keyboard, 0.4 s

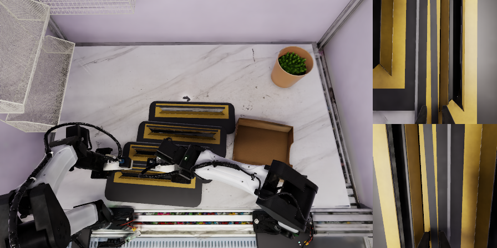R -32 837 124, -24 97 1, 8 1 100, 11. L -243 836 135, 46 88 -3, -6 -1 -100, 11. Camera 863, 0 94 34, 100 0 0

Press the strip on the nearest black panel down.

R> f5 j1 x1 L> d1 x1
